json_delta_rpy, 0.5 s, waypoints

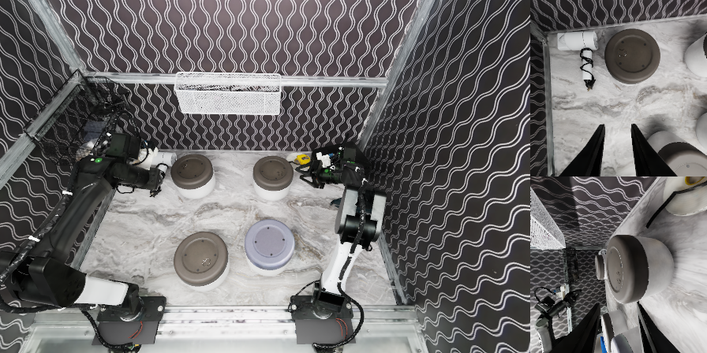R 447 -265 155, 41 82 -41, -7 -42 -90, 47. L 340 250 243, 51 -8 -86, -13 -99 1, 34. Camera -153 -94 885, 62 -3 -78, -1 -100 3

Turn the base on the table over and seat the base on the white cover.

{"right": {"position": {"x": -0.5, "y": 0.8, "z": 3.7}, "rotation": {"roll": 0.2, "pitch": -0.6, "yaw": 0.0}, "grip": 0.49}, "left": {"grip": 0.37}}
